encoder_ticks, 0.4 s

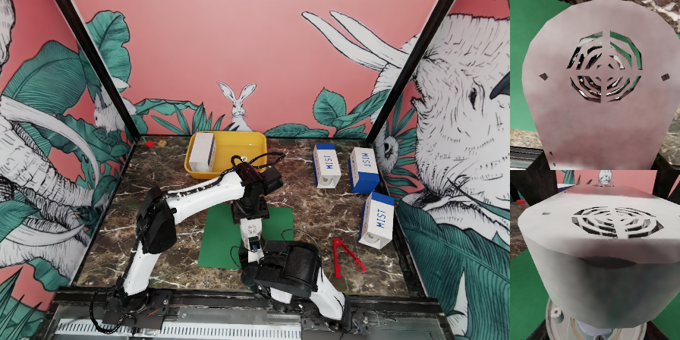R joints 75 121 19 81 57 18, 214 -34 43, 94 27 -21, 28 -96 0, 61. L joints -52 123 112 -78 -1 -67, 258 -28 116, 0 0 -100, 26 -97 0, 70. Camera -106 -73 878, 60 5 -80, 8 -100 0
2906,3426,2260,2966,2700,2253,61,1458,3453,3320,1164,2037,1280,70

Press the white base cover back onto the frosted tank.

2906,3426,2260,2966,2700,2253,20,1452,3448,3266,1213,2035,1266,29
